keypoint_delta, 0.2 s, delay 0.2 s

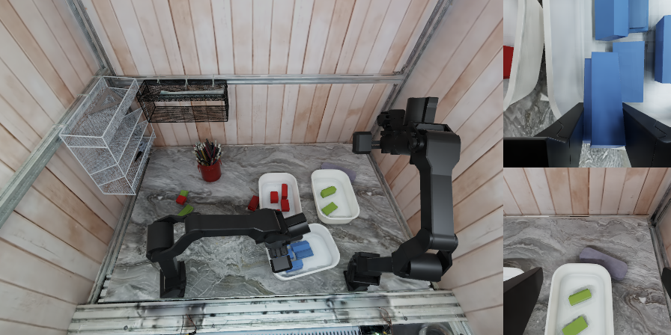R 372 498 514, -3 67 74, 100 0 3, 86. L 85 777 309, 18 96 23, 22 19 -96, 19. Camera 875, 0 77 64, 100 0 0

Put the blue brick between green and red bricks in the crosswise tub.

R500500500 L514546510500503488491496517
